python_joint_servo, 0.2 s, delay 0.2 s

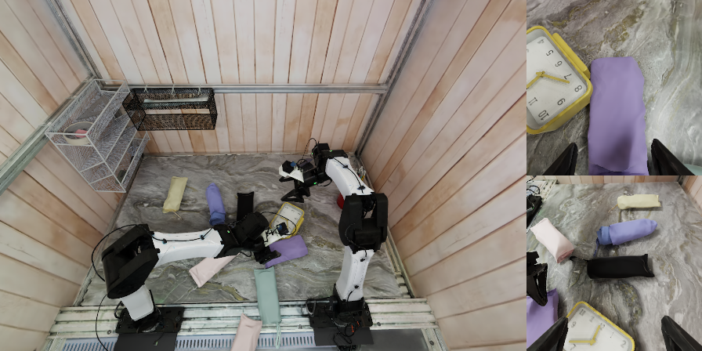R joints 4 112 97 -68 -55 -82, 383 -142 186, 0 82 -57, 100 -1 -1, 83. L joints -59 102 61 -7 9 10, 208 -102 80, 19 -64 -74, -96 -29 0, 70. Camera -122 -52 880, 64 -2 -77, -2 -100 0
right.servo_j([0.071, 1.961, 1.696, -1.182, -0.956, -1.425])
right.gripper.move(0.083)
left.servo_j([-1.036, 1.784, 1.065, -0.130, 0.152, 0.182])
left.gripper.move(0.070)

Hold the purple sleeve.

right.gripper.move(0.082)
left.servo_j([-1.051, 1.895, 1.061, -0.014, 0.145, 0.177])
left.gripper.move(0.069)
